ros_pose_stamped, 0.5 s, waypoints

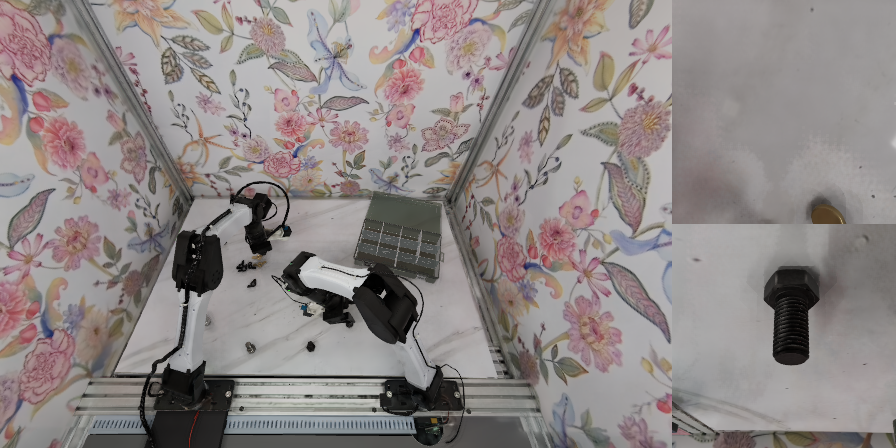R 202 -115 95, -2 -60 -80, 100 -3 -1, 56. L 449 196 36, 1 0 -100, -91 -41 0, 3. Camera -135 -69 899, 64 0 -77, 0 -100 0
right_pose: {position: {x: 0.2021, y: -0.1145, z: 0.0946}, orientation: {x: 0.679, y: 0.663, z: -0.229, w: 0.218}}
right_gripper: {position: 0.0557}
left_pose: {position: {x: 0.4488, y: 0.1959, z: 0.0357}, orientation: {x: -0.840, y: 0.543, z: -0.003, w: 0.000}}
left_gripper: {position: 0.0025}

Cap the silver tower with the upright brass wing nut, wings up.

right_pose: {position: {x: 0.2002, y: -0.1172, z: 0.0965}, orientation: {x: 0.676, y: 0.662, z: -0.237, w: 0.219}}
right_gripper: {position: 0.0560}
left_pose: {position: {x: 0.4252, y: 0.2107, z: 0.0948}, orientation: {x: -0.869, y: 0.494, z: 0.000, w: -0.004}}
left_gripper: {position: 0.0000}
